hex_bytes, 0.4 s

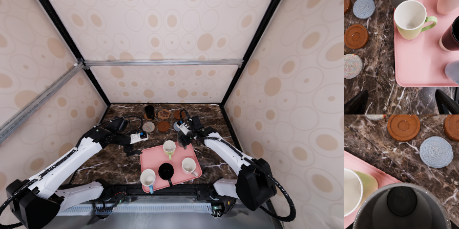R 81 666 359, -37 85 37, 73 2 68, 80. L -189 616 283, 51 84 18, 19 9 -98, 95. Camera 798, 0 77 64, 100 0 0

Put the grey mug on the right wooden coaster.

9A79578D86FD80C95A5067E69CF7E17207E6983003
